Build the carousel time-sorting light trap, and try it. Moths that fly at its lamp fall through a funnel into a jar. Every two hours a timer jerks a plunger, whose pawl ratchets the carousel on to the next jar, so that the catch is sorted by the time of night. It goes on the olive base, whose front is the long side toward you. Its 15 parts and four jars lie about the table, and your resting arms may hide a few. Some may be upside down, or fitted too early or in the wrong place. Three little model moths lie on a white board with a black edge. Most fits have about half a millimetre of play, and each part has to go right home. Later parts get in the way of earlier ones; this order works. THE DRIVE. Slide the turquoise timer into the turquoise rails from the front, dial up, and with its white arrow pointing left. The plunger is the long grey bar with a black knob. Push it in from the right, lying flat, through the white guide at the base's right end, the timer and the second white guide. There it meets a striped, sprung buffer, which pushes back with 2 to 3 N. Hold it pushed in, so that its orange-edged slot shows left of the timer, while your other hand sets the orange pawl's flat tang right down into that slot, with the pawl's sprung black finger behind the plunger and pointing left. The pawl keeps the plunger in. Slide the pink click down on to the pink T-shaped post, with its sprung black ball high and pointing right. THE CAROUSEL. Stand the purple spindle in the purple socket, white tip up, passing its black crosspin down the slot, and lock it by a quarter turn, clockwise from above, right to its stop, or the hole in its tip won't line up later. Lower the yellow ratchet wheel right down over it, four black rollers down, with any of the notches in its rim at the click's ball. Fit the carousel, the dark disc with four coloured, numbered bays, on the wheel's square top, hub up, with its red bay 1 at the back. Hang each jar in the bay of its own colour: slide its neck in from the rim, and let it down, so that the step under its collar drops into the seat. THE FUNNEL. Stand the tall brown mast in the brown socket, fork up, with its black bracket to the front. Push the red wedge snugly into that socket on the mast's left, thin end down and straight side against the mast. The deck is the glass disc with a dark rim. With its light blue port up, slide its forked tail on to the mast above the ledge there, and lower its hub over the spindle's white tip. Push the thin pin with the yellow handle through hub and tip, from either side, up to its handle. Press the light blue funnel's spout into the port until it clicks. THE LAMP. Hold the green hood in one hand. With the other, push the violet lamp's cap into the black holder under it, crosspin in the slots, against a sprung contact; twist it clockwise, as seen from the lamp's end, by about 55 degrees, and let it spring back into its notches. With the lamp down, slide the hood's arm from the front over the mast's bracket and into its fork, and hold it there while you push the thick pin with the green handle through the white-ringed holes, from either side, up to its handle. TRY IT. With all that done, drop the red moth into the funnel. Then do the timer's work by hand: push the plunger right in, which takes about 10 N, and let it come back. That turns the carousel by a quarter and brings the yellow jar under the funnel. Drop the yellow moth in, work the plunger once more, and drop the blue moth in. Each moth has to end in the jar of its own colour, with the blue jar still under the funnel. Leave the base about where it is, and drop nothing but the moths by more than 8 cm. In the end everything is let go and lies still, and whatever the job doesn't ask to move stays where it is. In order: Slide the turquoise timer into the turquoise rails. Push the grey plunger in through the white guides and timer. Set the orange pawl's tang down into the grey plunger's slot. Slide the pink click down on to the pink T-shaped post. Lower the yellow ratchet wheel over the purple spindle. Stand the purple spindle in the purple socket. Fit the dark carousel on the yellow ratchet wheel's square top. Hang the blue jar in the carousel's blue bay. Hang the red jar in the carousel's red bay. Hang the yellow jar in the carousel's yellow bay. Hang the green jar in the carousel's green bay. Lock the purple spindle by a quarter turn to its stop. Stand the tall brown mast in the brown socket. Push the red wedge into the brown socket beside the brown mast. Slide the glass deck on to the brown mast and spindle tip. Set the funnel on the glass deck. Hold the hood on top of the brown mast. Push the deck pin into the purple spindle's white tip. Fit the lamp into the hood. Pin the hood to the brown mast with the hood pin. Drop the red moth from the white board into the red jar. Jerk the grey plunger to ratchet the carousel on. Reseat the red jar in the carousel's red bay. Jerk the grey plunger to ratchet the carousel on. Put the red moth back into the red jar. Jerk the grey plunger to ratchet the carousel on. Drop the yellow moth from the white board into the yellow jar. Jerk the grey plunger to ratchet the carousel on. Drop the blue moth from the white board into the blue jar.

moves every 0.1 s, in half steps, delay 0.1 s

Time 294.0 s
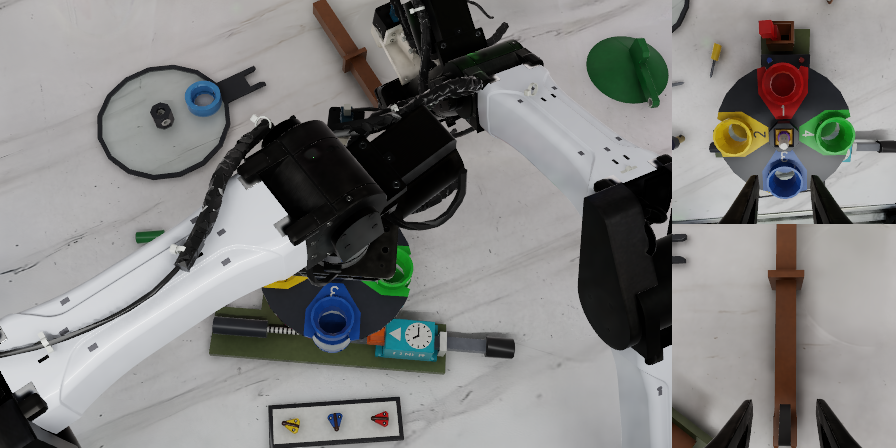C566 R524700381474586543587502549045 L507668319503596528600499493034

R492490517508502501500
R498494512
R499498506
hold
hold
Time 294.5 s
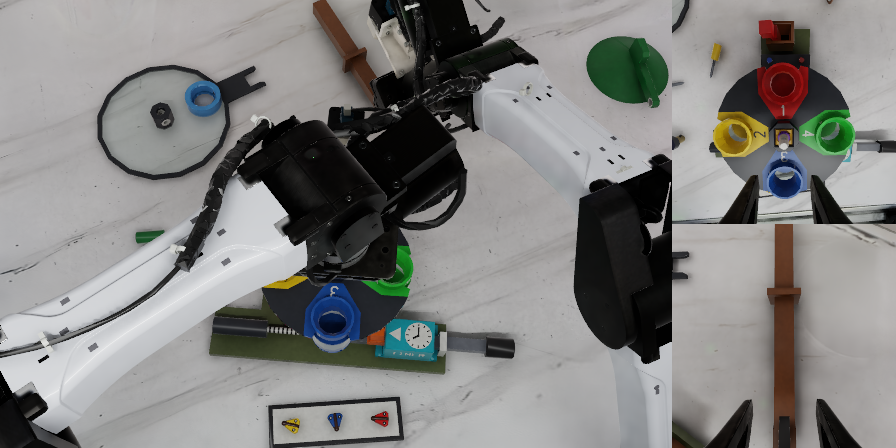C566 R523699384475585547588500548045 L507668319503596527600499493034

hold
hold
R493518509 L501522504
R488534518 L499538508
R486538518 L499540510
R488538514 L508528515503502494500
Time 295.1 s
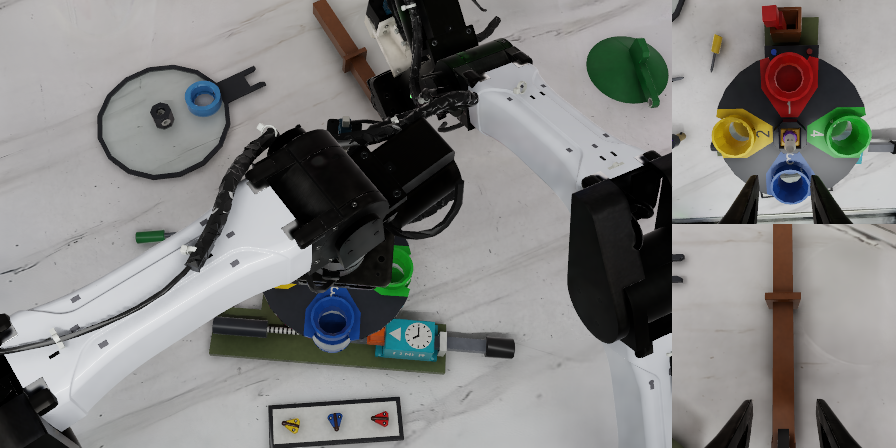C566 R522703386475585546588500548045 L505674318499597524600503492034

R490528514 L513518520505502491500
R490516518 L511516521505502491500
R494508513 L509506521505500493500
R495508509 L507506521505500493500
R495510509 L505506520505498493500
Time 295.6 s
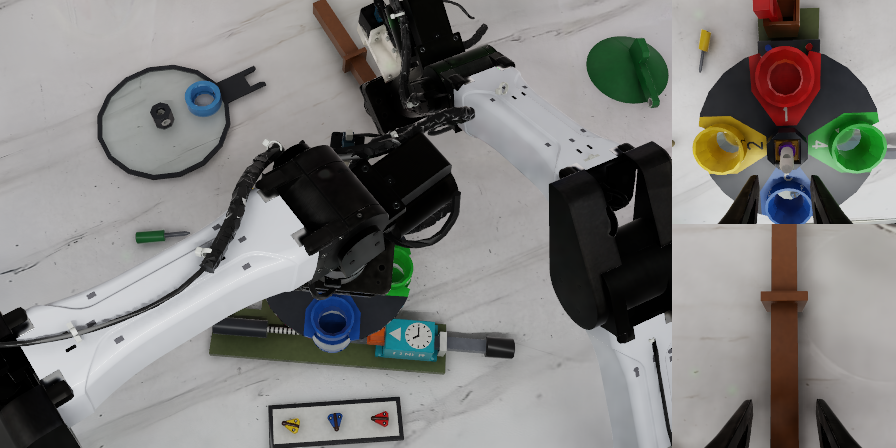C566 R521708388475585546588500548045 L507678319501597525600501491034

R493512509 L503512520
R493516509 L501512518
R495518507 L503510520
R497512505 L503508518
R498506502 L504502518
